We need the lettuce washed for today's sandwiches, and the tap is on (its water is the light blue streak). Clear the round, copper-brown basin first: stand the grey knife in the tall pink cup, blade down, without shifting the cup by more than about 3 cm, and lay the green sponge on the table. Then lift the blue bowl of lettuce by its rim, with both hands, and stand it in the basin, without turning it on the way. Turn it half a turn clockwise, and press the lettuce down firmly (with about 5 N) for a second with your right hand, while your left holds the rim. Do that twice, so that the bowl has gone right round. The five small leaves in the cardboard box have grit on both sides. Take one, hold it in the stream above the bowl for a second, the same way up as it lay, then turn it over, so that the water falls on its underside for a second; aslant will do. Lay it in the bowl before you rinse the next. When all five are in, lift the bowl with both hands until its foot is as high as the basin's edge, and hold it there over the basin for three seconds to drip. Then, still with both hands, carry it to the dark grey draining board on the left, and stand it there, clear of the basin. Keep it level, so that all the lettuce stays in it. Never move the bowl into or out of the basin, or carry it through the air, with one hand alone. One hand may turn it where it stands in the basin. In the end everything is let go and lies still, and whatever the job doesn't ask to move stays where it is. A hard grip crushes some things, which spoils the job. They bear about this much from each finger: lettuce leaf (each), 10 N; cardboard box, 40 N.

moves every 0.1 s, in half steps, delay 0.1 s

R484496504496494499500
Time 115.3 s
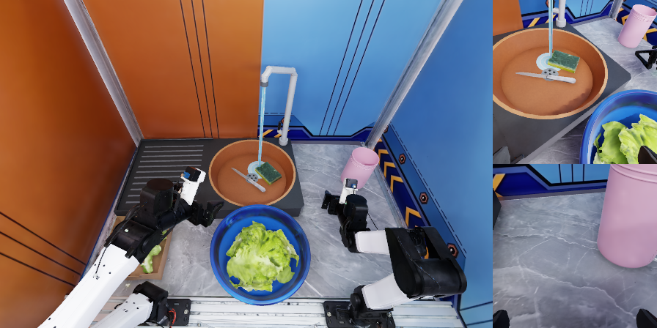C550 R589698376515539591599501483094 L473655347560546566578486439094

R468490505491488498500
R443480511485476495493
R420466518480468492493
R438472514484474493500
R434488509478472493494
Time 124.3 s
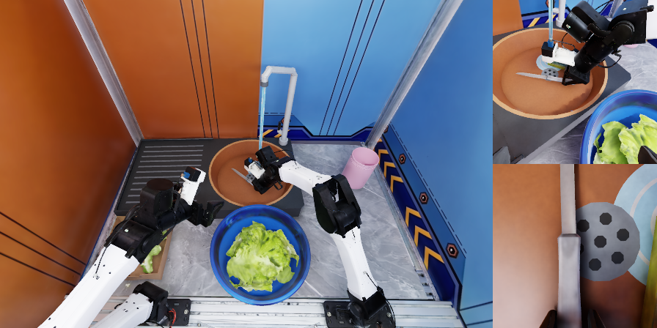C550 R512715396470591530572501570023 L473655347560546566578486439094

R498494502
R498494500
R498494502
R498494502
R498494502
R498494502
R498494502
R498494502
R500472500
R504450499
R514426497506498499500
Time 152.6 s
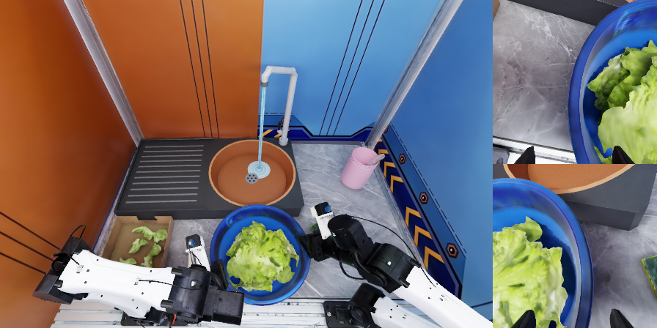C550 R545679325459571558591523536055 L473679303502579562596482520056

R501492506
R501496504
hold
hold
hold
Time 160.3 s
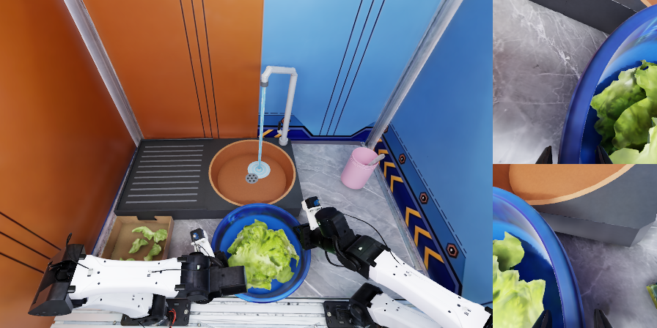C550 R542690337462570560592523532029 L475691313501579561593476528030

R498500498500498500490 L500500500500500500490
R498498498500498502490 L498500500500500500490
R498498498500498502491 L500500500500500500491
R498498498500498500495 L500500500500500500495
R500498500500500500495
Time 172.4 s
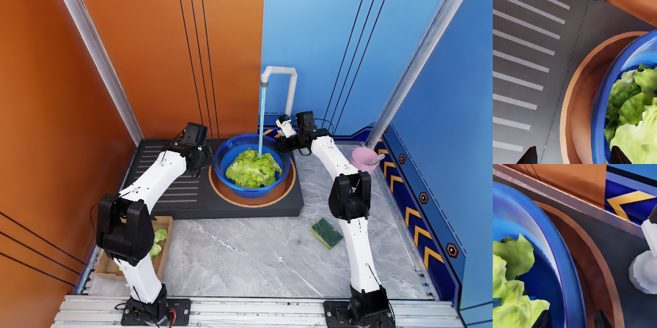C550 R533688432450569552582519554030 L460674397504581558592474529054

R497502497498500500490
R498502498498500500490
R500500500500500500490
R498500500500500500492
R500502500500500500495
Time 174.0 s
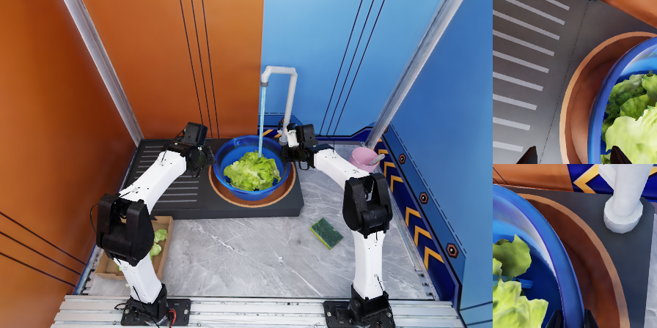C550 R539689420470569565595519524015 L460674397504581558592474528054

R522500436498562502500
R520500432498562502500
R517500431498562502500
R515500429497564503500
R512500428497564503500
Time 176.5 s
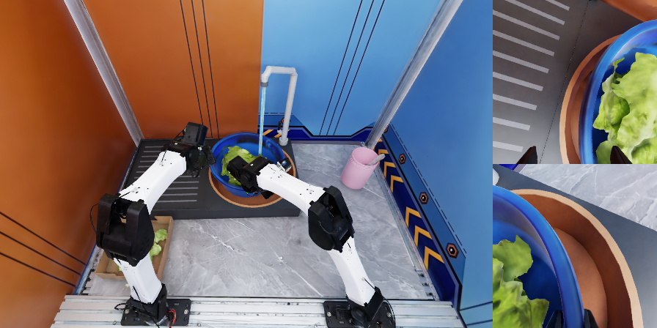C550 R526689383546570554556523421015 L460674397504581558592474528054

R522498487496506493500
R522498489496504493500
R520498489496504493500
R516498490498502492500
R511500493
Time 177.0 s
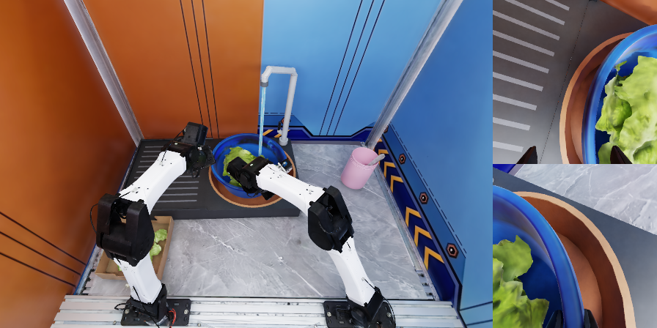C550 R527689382549570552555522420015 L460674397504581558592474528054

R507500496
R505500497
R504500499
R504500499
R504500499
R504500499
hold
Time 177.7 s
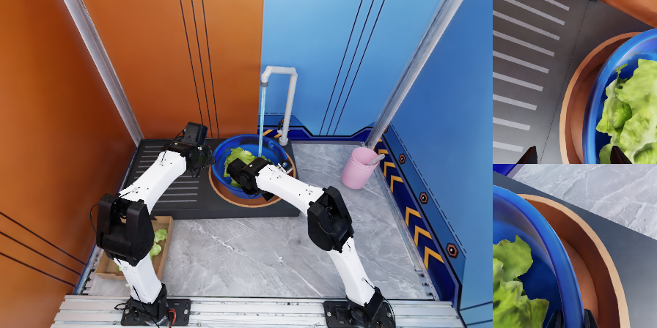C550 R527689381550569552555521419015 L460674397504581558592474528054

hold
hold
R502500500498500500540
R502500500498500500540
R498496502500500502523
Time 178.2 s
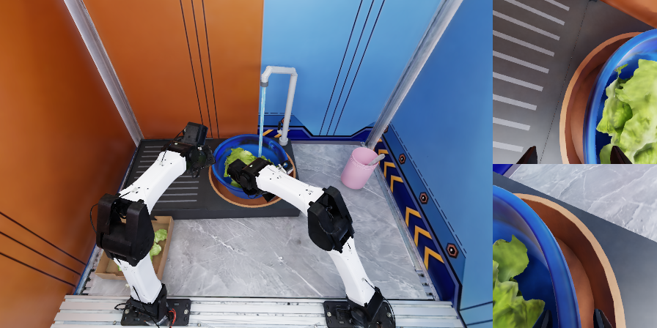C550 R528689380551569551555519419042 L460674397504581558592474528054

R490490508505498505500
R488490509507498505500
R488490509507498505500
R476468495507500505500
R465444479505500505500
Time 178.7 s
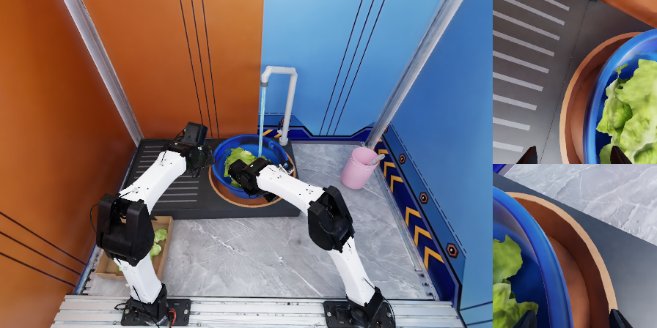C550 R529690380551570550556517419054 L460674397504581558592474528054

R468442476
R472444492499494506500
R486454509494490510500
R492464518494492510500
R501476543493486516495
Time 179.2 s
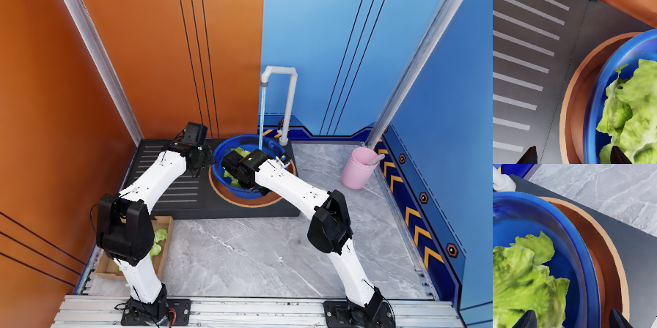C550 R522676380543571555556526422054 L460674397504581558592474528054

R508488562492480520495
R504496556494480520491
R500486564498476529490 L506502492498492500500
R490474564502468536490 L513502485494484499500
R484466567506464544490 L527506473488472501500
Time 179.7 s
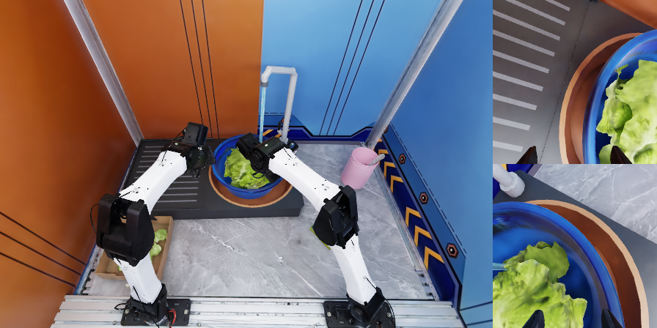C550 R526676390531579553560527424041 L461674397504581559592474530054

R482462568509462547490 L532512462482462504500
R482466564511460547490 L533526454479454509500
R474470557511458547490 L529548448476448512500
R470470548511456549490 L522562442477444517500
R467466544513456550490 L519560440482442520500
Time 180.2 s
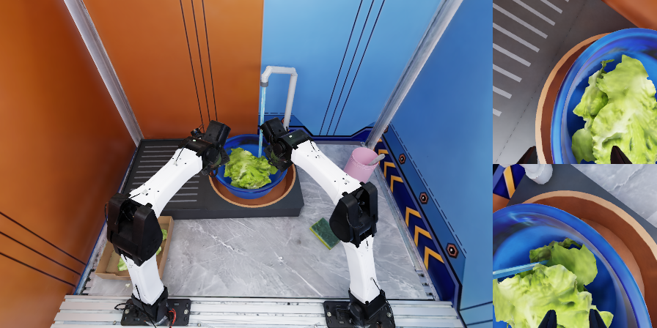C550 R529674400502584555564541435022 L472669391494582557584474547054

R469462536514462546490 L519552438491442525500
R468458530517466539492 L517546441500442527500
R466458520517474529494 L515544441509446529500
R468460513515482521495 L514542442515448529500
R474460510514488515495 L496554462517456529500
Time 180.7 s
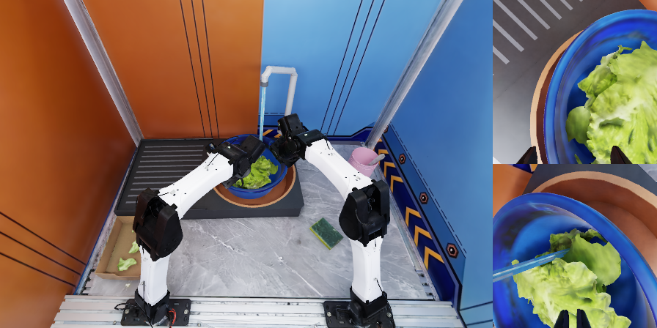C550 R528675404476581553564554445004 L484673381472579554569477569054

R482462510513492511500 L480566482516464527500
R486464509512494510500 L460572505509474523500
R488466511512496508500 L445580519502482520500
R492468510512498506500 L448576526498490517500
R495478507509500504505 L453570527495494515500
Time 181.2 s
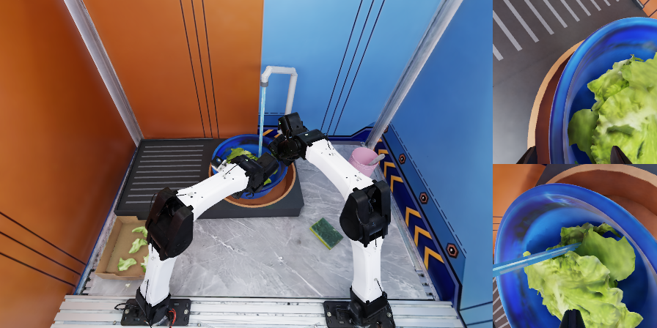C550 R525672405471579554563559449000 L484680379459572557559473576054

R497488505 L467554518493498516495
L477544505491500516495
R500506500 L481540496487502517490
R502510498 L478542493486502520490
R502510498 L477542491486500520490
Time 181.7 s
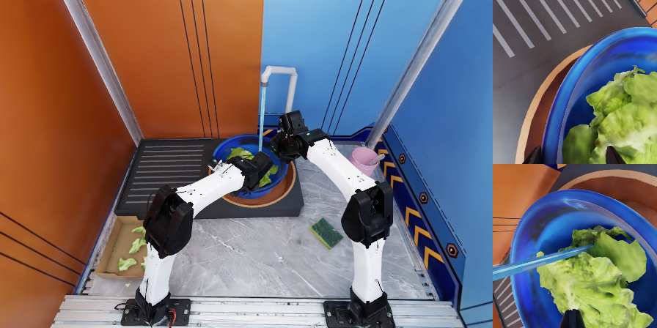C550 R525669406469576557562562452000 L482683383459570558556469577044

R500508498 L477542491486500520490
L479540490487500517490
L482528492490500512490
L487510495494500508490
L493496497498500502490
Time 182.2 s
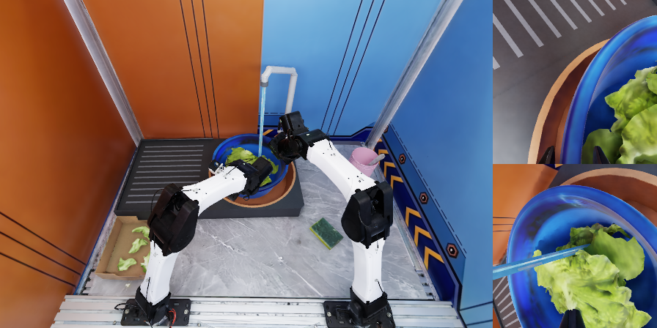C550 R525670406469576557562561451000 L480689382454570555559478578026

L498494498500500500490
L500496500500500500490
L502498498500500498493
L502496498500500498494
L502498498500500498495
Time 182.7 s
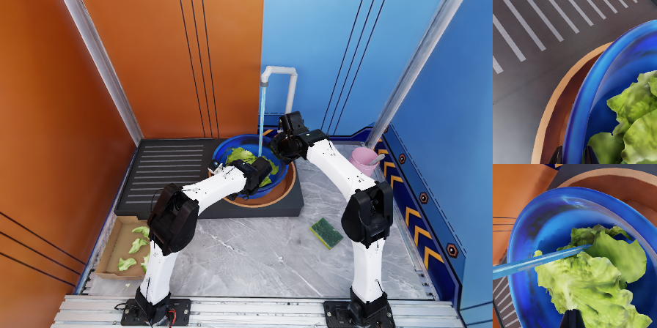C550 R525670406469576557562561451000 L479688382453570555559479578016

L502498498500500498495
L494498508500510498505
L485496516500520500500
L474498530500534500500
L467496544500544500500
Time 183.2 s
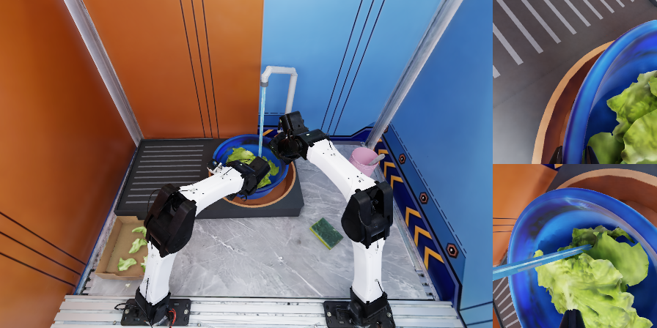C550 R525670406470576557562561451000 L477688383456570557563479575016

L470496558500552500500
L480496566502558500500
L493496569502564498500
L504496571502568498500
L512496571502570498500
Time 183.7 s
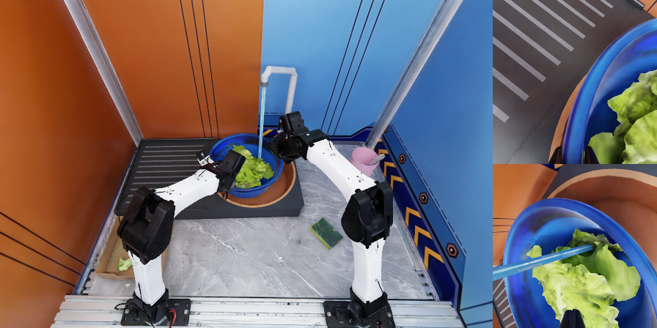C550 R525670406470576557562561451000 L467688392470570565580481557016

L520496569502572498500
L529496567503574497500
L535496566503576497500
L546498568503578495500
L553498572505578495500
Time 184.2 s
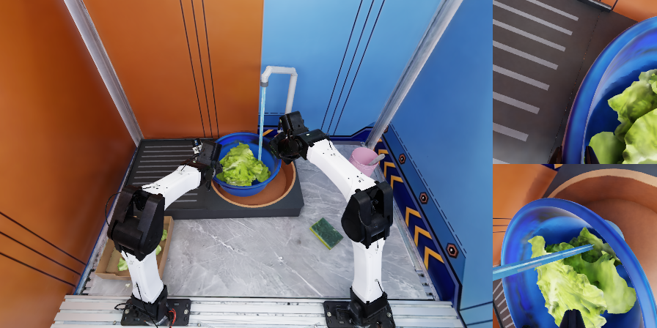C550 R525670406470576557562561451000 L461688404491571570594483530016

L559496573505578495500
L563498570505576495500
L566496565505576493500
L565498561503574493500
R472510504496496499500 L566498555503572493500
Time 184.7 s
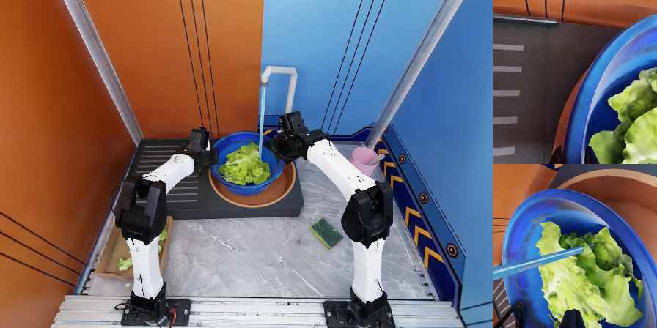C550 R525670406470576557562561451000 L465688418517571568598483494016

R444518506493494495500 L562498550503568493500
R442524507493494495500 L556498532503554493500
R430546499488494492500 L557500524503550493500
R431560495483496489500 L554500523503548493500
R427558504485498489500 L556500528503550493500
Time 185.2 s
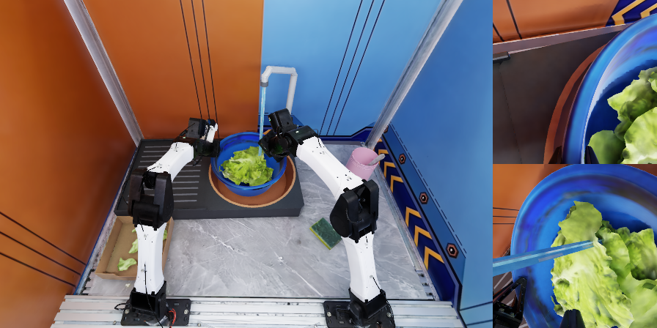C550 R515670408468577556564561453000 L470688428536572559592483465016

R443578503486498491500 L550500524502546491500
R467600499486500491500 L547500518502540491500
R487608499488502492500 L542500513502536491500
R493584504493502495500 L536500506502528491500
R494576512 L531500501500520492500
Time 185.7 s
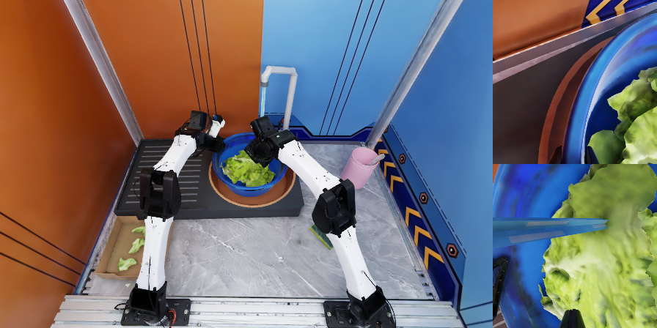C550 R505682408470582550568555451000 L475688433547572551583483448016

R495562513 L526500496500514492500
R494560512 L524500499502512491500
R496552509 L522500499502510491500
R496538511 L522500499502510491500
R498532509 L520500500502508491500
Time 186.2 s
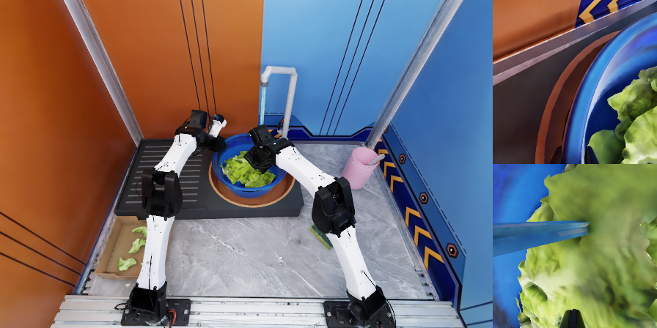C550 R505691409471582549568554450000 L476688433549572549581483444016

R499534504 L519500502502506491500
R498536502 L513502503501504494500
R500538502 L509502504
R500538500 L503502505
R500538502 L501502506
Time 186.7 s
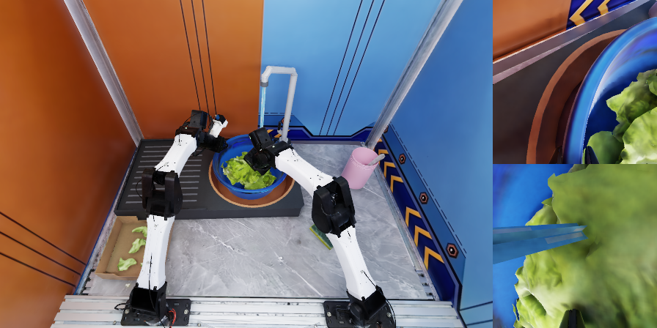C550 R504694410470581550568555451000 L478688433553570547579480441016

R502540500 L499502506
R503536497 L499502504
R503536495 L497502505
R505534493495500495500 L497502503
R504536491495500495500 L497502503
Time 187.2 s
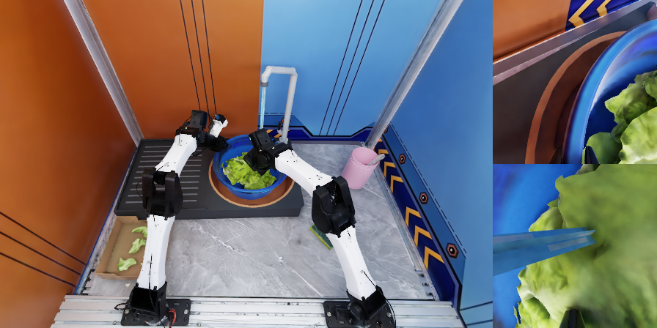C550 R504694411469580552567557452000 L478688433554570547578479441016

R506536492495500495500 L497502503
R506536492495500495500 L497502503
R508532492493500495500 L497502503
R506530490493500495500 L497502503
R506530490493500495500 L497502503
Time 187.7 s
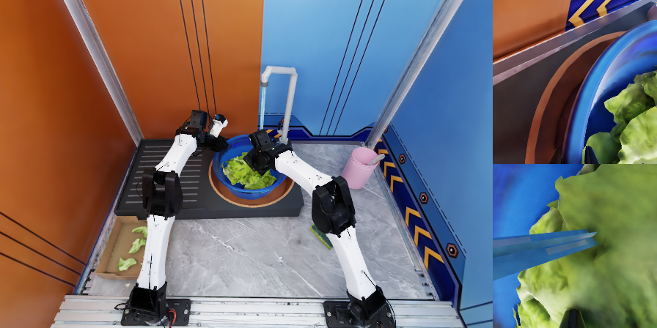C550 R504695411469579552567557452000 L478688433554570547578479441016

R506530488493500495500
R506528490493500495500
R506528490493500495500
R506528490491500496500
R508528490491500496500
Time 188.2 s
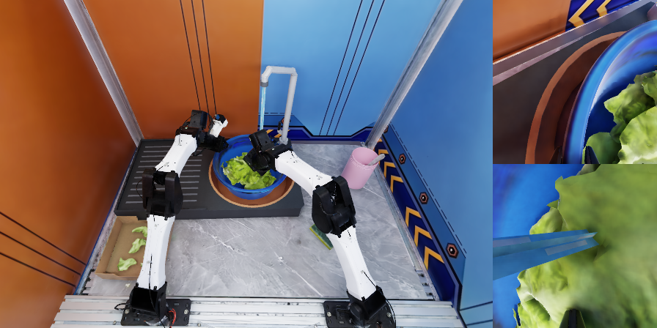C550 R504695411469579553567558453000 L478688433554570547578479442016

R506528490493500495500
R506528488491500496500
R506528488493500495500
R506528488491500496500
R506528488491500496500
R506528488491500496500
R506528488490500494500
R506528488490500494500
R508528490491500496500
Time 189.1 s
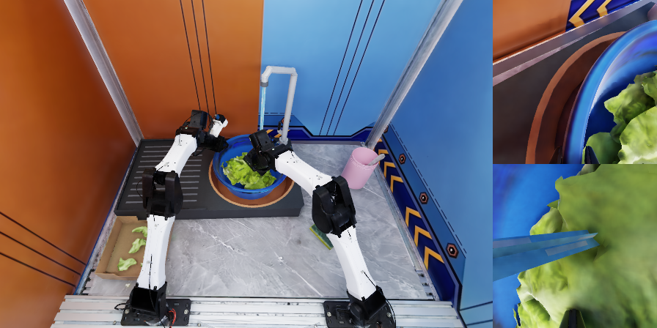C550 R504695411469579553567558453000 L478688433554570547578479442016

R508528490491500496500
R506526488491500496500
R504526489491500496500
R501490496493500495500
R497450505493500495500
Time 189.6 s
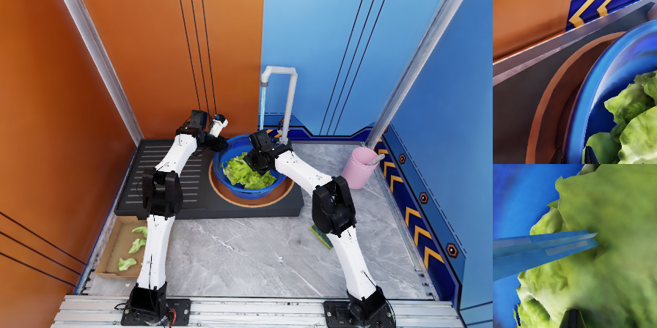C550 R504695411469579553567557452000 L478688433554570547578479442016

R504406491495500497500
R515366474
R533334466508494500514
R523342485518494506508
R528328488526486506500
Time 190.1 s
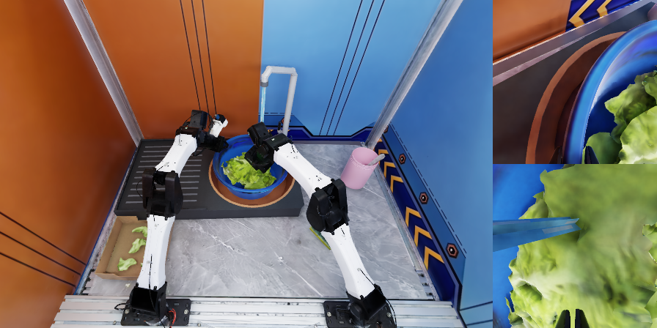C550 R506690407476587542571546446008 L478688433554570547578479442016

R520344498529488510507
R512350506532490513510
R497356515533492517506
R509360523538480512500
R525362531545466508500
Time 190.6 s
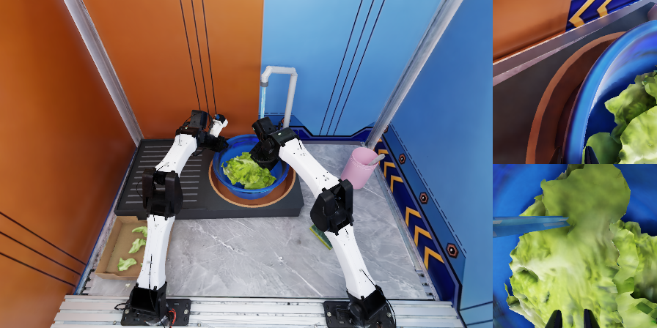C550 R511684404477589540575542449017 L478688433554570547578479442016

R540362540550456505512
R529360539549464507512
R502356538548474514506
R498362537550468511500
R506366538553458509511
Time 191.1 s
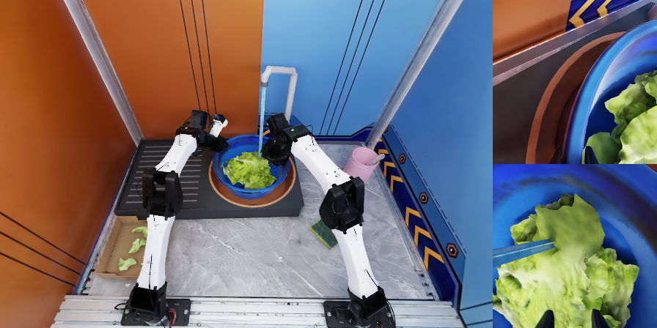C550 R520683407475588540584540464028 L478688433554570547578479442016

R522366542557450506511
R520364543555462508517
R505360540552474511512
R502364536553468509506
R509366539557458506500
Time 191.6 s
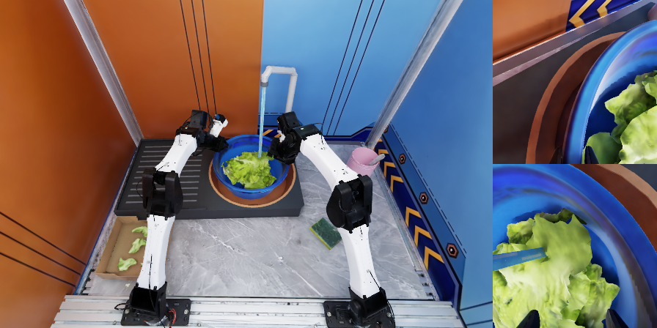C550 R527683409471587540591538483049 L478688433554570547578479442016

R524370542560448503505
R538368551562446502505
R527366545559458505500
R520370543560456503500
R530380542559456499500 L501502496
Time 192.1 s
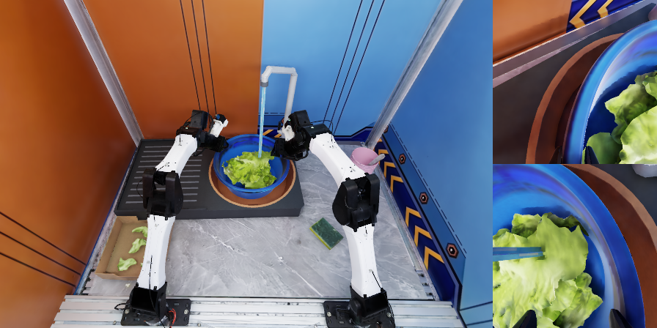C550 R532682412461583540592537511053 L478688434553570548579480442016

R530382540555466500500 L503502495
R539388545555470498500 L503502495
R545396547552474496500 L503502495
R549400546552476494500 L501502494
R552404548550482495500 L501502494
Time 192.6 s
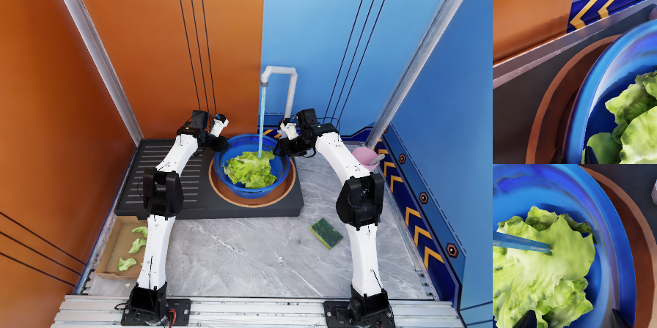C550 R535681414453579539587534535054 L479688434553570548579480442016

R530406540545484498500 L501502494
R504406534541482501500 L501502494
R495408532540480503500 L501502496
R495410532540480505500 L499502496
R499414531538478506500 L501502496
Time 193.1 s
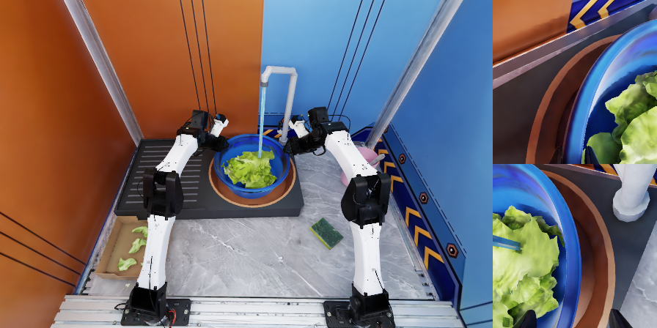C550 R544680417455579542586526543054 L479688434553570548579480442016

R499416531538482506500 L501502496
R499416531534486507500 L499502496
R494412528533490509500 L499502496
R487410525533490509500 L499502496
R487410525533492509500 L499502496
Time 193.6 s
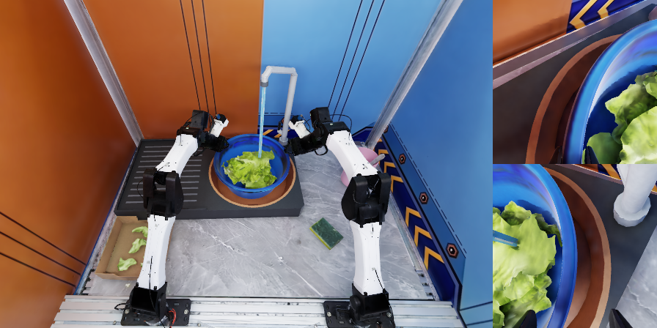C550 R545681418454578542584524549054 L479688434553570548579480442016

R489410525531494509500 L499502496
R491412525531494509500 L499502496
R495420522526496508500 L499502496
R497438513519498504500
R499452506515500503500
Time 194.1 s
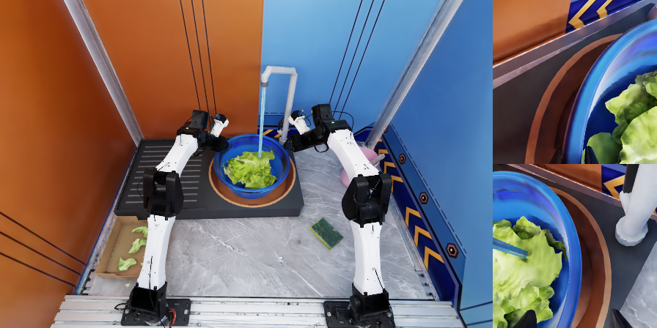C550 R543675421449573547581522554054 L479688434554570548578480441016

R498468500508500500500
R500486498
R500508498
R500518498
R500518498
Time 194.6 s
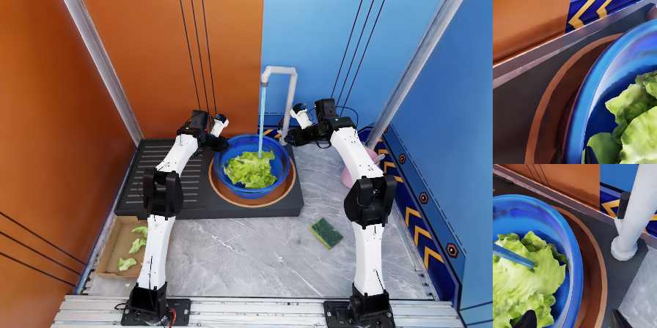C550 R543668422448569551581519555054 L479688434554570548578480441016

R500518498
R500518498
R500516498
R502516500
R502516502
R502514502
R500512502
R500512502
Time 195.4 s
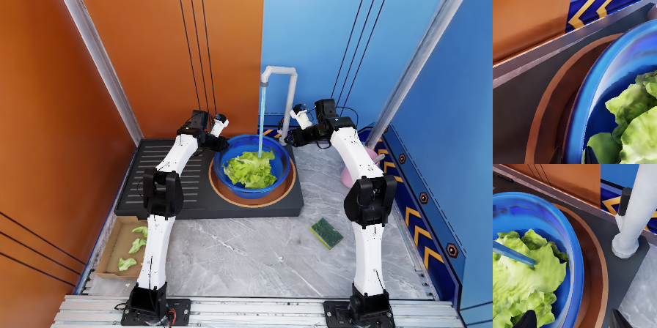C550 R543668421449569551581520555054 L479688434554570548578480441016

R500510502
R500506502
hold
hold
hold
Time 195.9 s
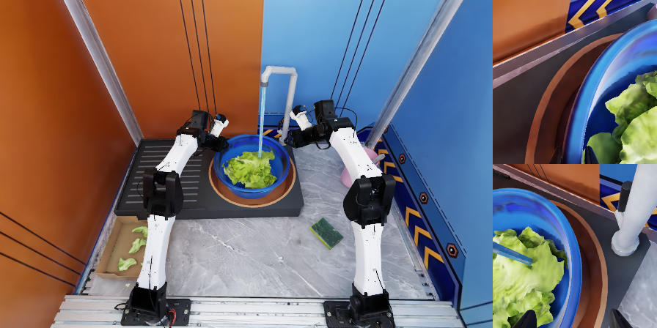C550 R543670421449570550581520555054 L479688434554569548578480441016

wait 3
R486524509 L500500500500500500539
R471550519 L500500500500500500539
R476550520 L501488506503498497523
R464568524 L506466519513498495500
R461574529500498500500 L507464521513498495500
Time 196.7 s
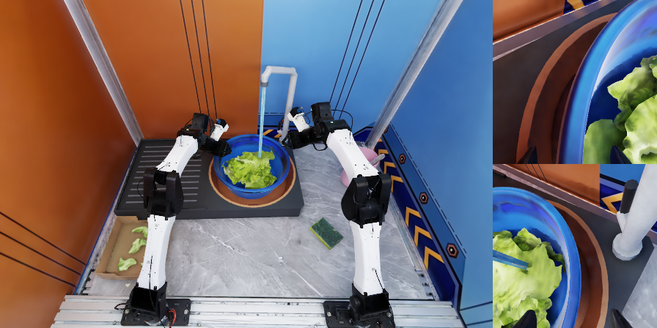C550 R541674423449570550581519555054 L478693431552574543578478442053

R469558527 L506466519513498495500
R471552527 L506468517511498495500
R473540527 L505472513509498496500
R472528531 L488452494505500497500
R472520531505502503500 L475434479
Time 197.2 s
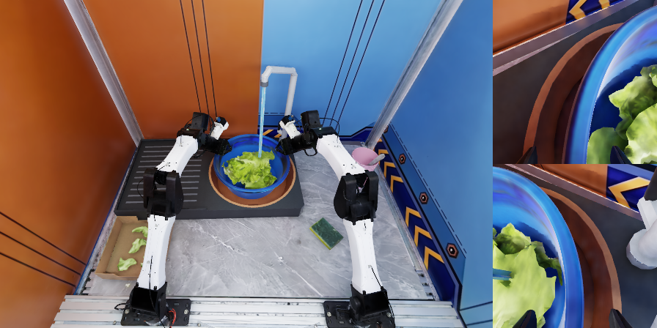C550 R536687427450572548581520555054 L478691433553571546579480442053

R477510524505502503500 L472430474
R485502514505502503495 L467416454500490500500
R492496508503502503495 L471416437494482501500
R494494508505502503490 L484436428488470503500
R493494506503502503490 L492452436487460505500
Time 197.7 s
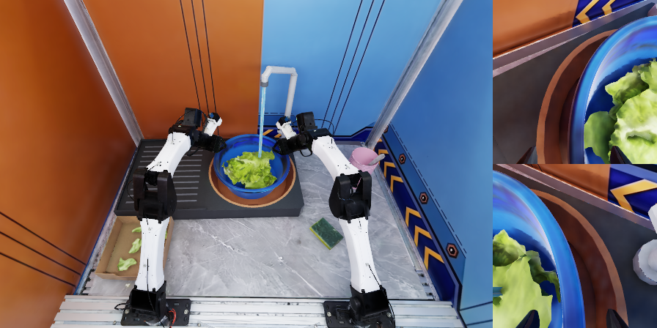C550 R534689430449571549581520555048 L472681428549572549582479447053

R493494506503500503490 L499472439487454505500
R493496504502500502490 L506484443487450505500
R495496503502500502490 L502486444491448504500
R495498503502500502490 L495478450495444503500
R496498501500500502490 L488472456500446502500
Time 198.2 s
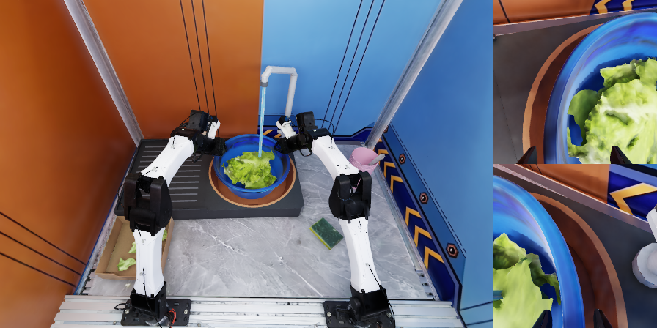C550 R533689431449570550581520555029 L473678416533578553594479473053

R498500500500500500490 L487470462502450502500
R506502488500510500490 L488476474504464501500
R514502480500520500490 L487484487502478502500
R529500463498534500493 L488490492502488502500
R536500449496544499494 L492494492500494502500
